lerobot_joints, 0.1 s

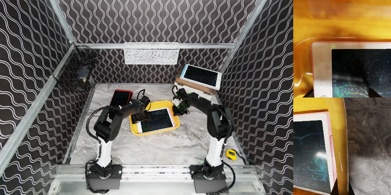R joints 17 115 83 -50 -11 8, 378 -156 48, 7 23 -97, 18 -96 -21, 7. L joints -32 116 79 -45 2 -45, 340 94 23, 10 -10 -99, 22 -97 12, 91. Camera -119 58 882, 62 0 -78, 1 -100 0
{"right_j1.pos": 16.5, "right_j2.pos": 114.7, "right_j3.pos": 83.2, "right_j4.pos": -50.3, "right_j5.pos": -11.2, "right_j6.pos": 7.9, "right_grip.pos": 7, "left_j1.pos": -31.8, "left_j2.pos": 115.7, "left_j3.pos": 79.1, "left_j4.pos": -45.1, "left_j5.pos": 2.0, "left_j6.pos": -44.7, "left_grip.pos": 97}

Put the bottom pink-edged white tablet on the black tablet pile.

{"right_j1.pos": 16.5, "right_j2.pos": 115.9, "right_j3.pos": 81.8, "right_j4.pos": -44.8, "right_j5.pos": -9.7, "right_j6.pos": 9.8, "right_grip.pos": 0, "left_j1.pos": -32.1, "left_j2.pos": 115.7, "left_j3.pos": 79.3, "left_j4.pos": -44.5, "left_j5.pos": 4.2, "left_j6.pos": -44.3, "left_grip.pos": 98}
